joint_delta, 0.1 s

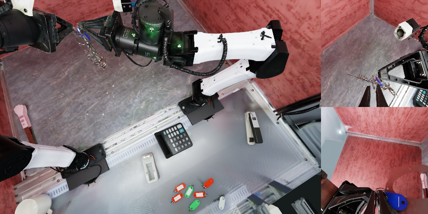R joints 61 59 55 13 14 80, 215 -1 423, 68 72 13, 20 -1 -98, 2. L joints -52 92 138 -87 -1 -1, 212 39 445, 48 -58 -66, -77 -64 0, 7. Camera -142 -30 714, 27 -12 -95, -47 -88 -2

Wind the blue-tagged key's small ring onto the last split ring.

R500500500500500500498 L496512494501496498493
